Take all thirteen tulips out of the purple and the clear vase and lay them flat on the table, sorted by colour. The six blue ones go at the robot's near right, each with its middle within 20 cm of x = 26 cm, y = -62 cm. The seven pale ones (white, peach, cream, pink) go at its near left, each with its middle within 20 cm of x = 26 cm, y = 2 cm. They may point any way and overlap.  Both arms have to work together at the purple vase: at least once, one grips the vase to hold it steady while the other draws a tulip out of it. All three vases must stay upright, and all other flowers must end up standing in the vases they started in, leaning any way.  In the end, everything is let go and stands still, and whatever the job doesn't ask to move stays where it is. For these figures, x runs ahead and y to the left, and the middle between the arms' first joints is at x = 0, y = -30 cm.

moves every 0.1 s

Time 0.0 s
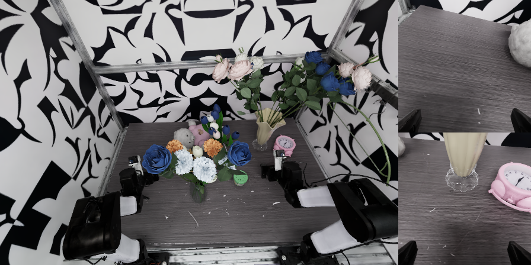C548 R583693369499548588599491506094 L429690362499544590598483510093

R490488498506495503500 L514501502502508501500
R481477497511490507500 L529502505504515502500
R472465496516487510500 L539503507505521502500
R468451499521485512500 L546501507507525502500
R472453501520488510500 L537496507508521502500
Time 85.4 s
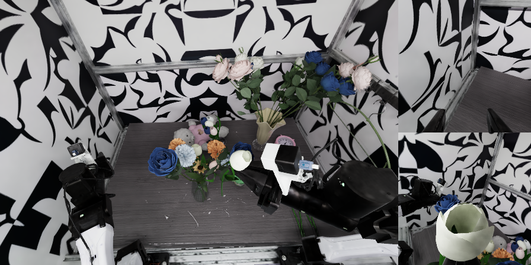C548 R512580299412502548547482586004 L403628337456521587589499545041

R490509499499500498500
R479519498498499496500
R470529498497500494500
R464534498496500493500
R464535497497501493500
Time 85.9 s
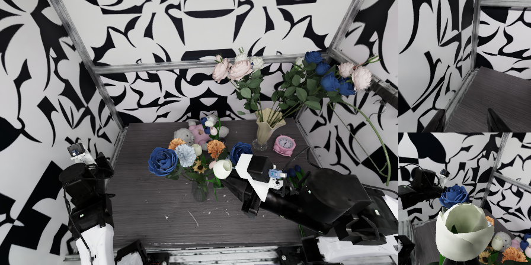C548 R503589298412509547545480587004 L403628337456521587589499545041

R468530499497502494500
R469528499498503495500
R469528500498504495500
R468530499499504494500
R468531500499504494500
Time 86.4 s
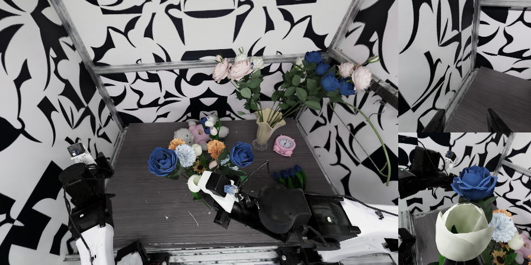C548 R491602297414518548544478587004 L403628337456521587589499545041

R468531500499504494500
R468531501499504493500
R468532501498504493500
R468530501498503493500
R469525502497503494500
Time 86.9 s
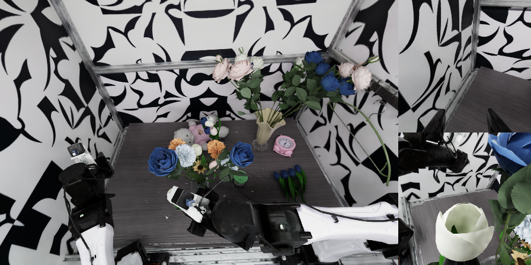C548 R478619297419530550543473586004 L403628337456521587589499545041

R469520502497503495500
R469520504496503495500
R469525505495502493500
R470530508494502491500
R470533508492501490500
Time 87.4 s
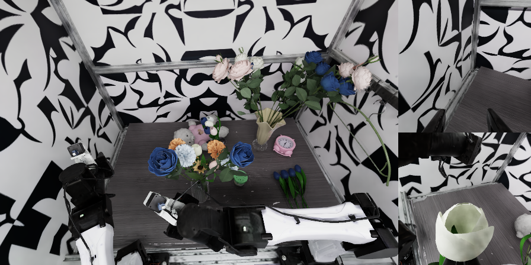C548 R465628297422538549542474587004 L403628337456521587589499545041

R471534511491501489500
R472535512490501488500
R474538512489500488500
R476541512489499488500
R478545512489498489500
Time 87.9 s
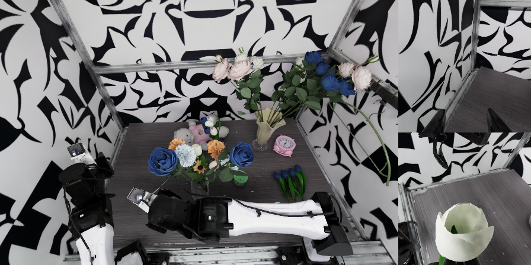C548 R454639302427551545540479589004 L403628337456521587589499545041

R479546511490498489500
R480546509490497490500
R480545509491496492500
R481545509491496493500
R482546509492496494500
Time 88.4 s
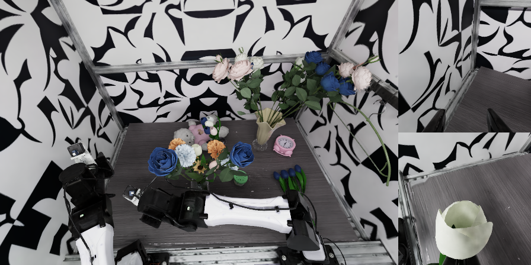C548 R445655307430562537536486592004 L403628337456521587589499545041

R482548509492495494500
R482554508492495494500
R482556507493494494500
R482555507494494495500
R482552507494494496500
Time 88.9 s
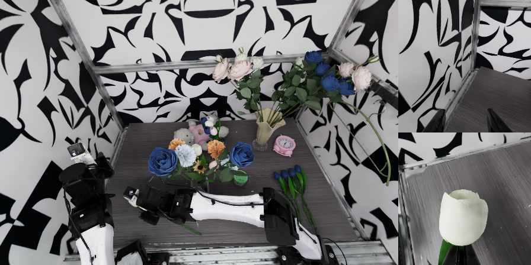C548 R439673310432568528531493595004 L403628337456521587589499545041

R481549508495494497500
R481548509496495497500
R481548509497495497500
R481549508497495497500
R483546507498495498500
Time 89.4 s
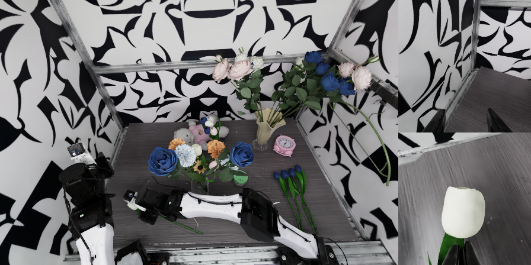C548 R433690313433572520527498596004 L403628337456521587589499545041

R487536506499496499500
R489530506
R489524506
R489523506500498500500
R491523505
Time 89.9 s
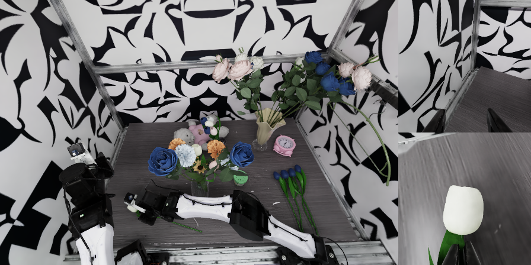C548 R429699314433572518525499597004 L403628337456521587589499545041

R493521505
R494520505
R494519504
R495519504
R495519504
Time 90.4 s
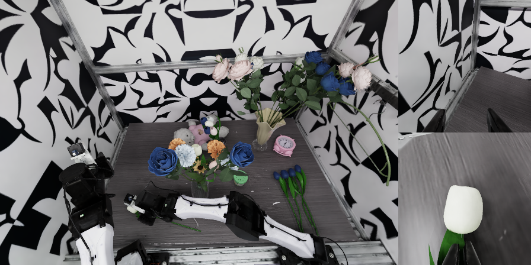C548 R428703314433572518525499597004 L403628337456521587589499545041

R496519504
R496516504500499498533
R498514503500499498533
R500514503500499498519
R503515502500499497500
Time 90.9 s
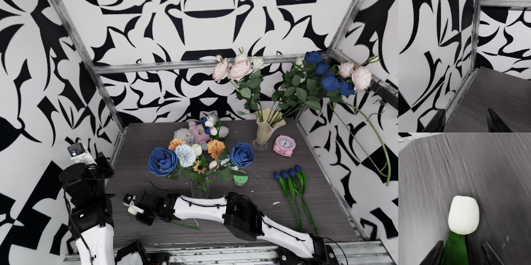C548 R426704315432571518525499597036 L403628337456521587589499545041

R503515502500499497500
R503515502500499496500
R503515502500499497500
R503512501
R503505500
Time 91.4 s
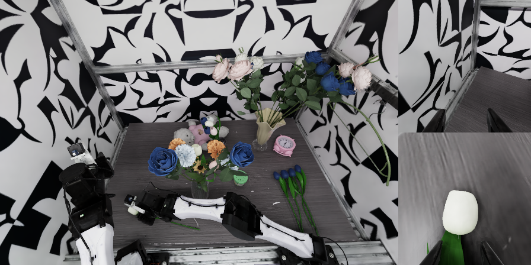C548 R426707315433572518524498597036 L403628337456521587589499545041

R502501499
R501500499
hold
hold
hold
hold
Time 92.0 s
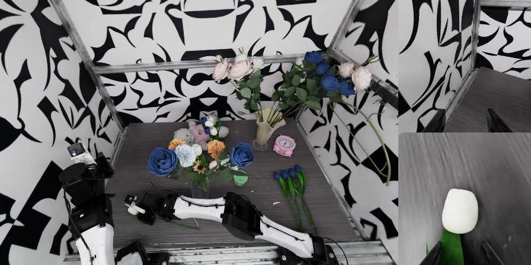C548 R427707315433573517524498597036 L403628337456521587589499545041

hold
R505485497
R510471496
R523453490499498498500
R532437486498497497500
R534434483498495498500
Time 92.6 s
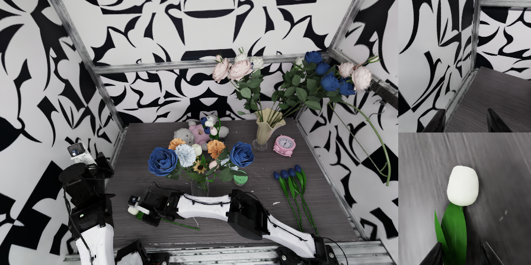C548 R434705313439578515522499597036 L403628337456521587589499545041

R532440483499494499500
R534460481498493497500
R537481480497492494500
R539490478497492492500
R539488478497492493500
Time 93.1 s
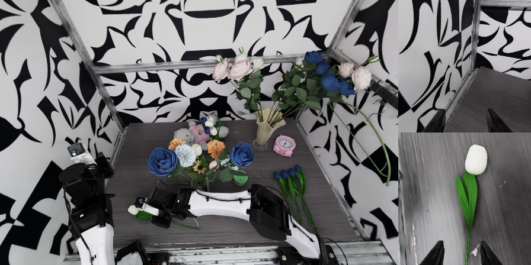C548 R449695306445583507514501599036 L403628337456521587589499545041

R542469476497492496500
R545453473497492500500
R547441472496493503500
R546438471496494505500
R546442471495495505500
